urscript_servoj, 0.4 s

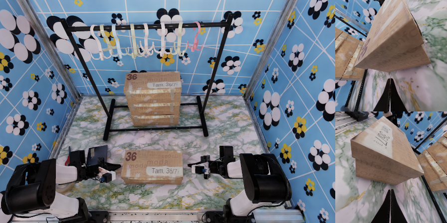R joints 0 90 17 15 -64 -90, 227 -156 50, 23 90 -38, 86 -1 51, 0. L joints 12 85 14 8 64 111, 224 198 46, 37 -84 -40, -72 2 -70, 0. Camera -118 -51 879, 64 1 -77, 0 -100 -1
servoj([-0.0022, 1.5723, 0.2928, 0.2583, -1.1216, -1.5643]) # right
rq_move(255) # right
servoj([0.2133, 1.4889, 0.2433, 0.1332, 1.1202, 1.9410]) # left
rq_move(255) # left

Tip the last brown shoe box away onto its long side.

servoj([-0.0055, 1.5735, 0.2822, 0.2292, -1.1552, -1.5798]) # right
servoj([0.2224, 1.5003, 0.2398, 0.1114, 1.1610, 1.9730]) # left
